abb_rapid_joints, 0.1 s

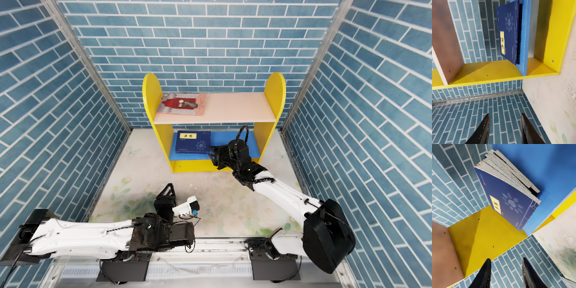R joints 31 80 53 5 -13 108, 359 -45 248, 66 66 -36, -51 3 -86, 33. L joints -85 72 47 -55 -79 15, 181 113 239, 98 4 -17, -18 5 -98, 35. Camera -57 -58 801, 64 -1 -77, -1 -100 1
T_ROB_R: MoveAbsJ [31.4,80.3,53.2,5.5,-13.0,107.7], vmax, fine, tool0;
T_ROB_R: g_MoveTo 33.3;
T_ROB_L: MoveAbsJ [-85.3,71.7,47.4,-54.5,-79.3,14.7], vmax, fine, tool0;
T_ROB_L: g_MoveTo 35.1;

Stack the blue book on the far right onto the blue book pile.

T_ROB_R: MoveAbsJ [31.3,78.9,50.8,3.2,-12.9,107.2], vmax, fine, tool0;
T_ROB_R: g_MoveTo 34.1;
T_ROB_L: g_MoveTo 35.3;
